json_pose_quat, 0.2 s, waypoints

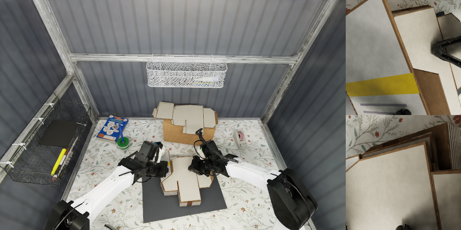R 329 -8 85, 24 58 -78, -10 -78 -61, 0. L 282 111 144, 33 -51 -79, -20 -86 47, 0. Camera -84 62 902, 69 3 -72, 4 -100 0
{"right": {"position": [0.329, -0.008, 0.085], "rotation": [0.317, -0.939, 0.088, -0.100], "gripper": 0.000}, "left": {"position": [0.282, 0.111, 0.144], "rotation": [0.259, 0.945, -0.056, 0.190], "gripper": 0.000}}

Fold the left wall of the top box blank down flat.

{"right": {"position": [0.326, -0.011, 0.078], "rotation": [0.307, -0.943, 0.094, -0.091]}, "left": {"position": [0.311, 0.093, 0.132], "rotation": [0.180, 0.957, -0.011, 0.227]}}
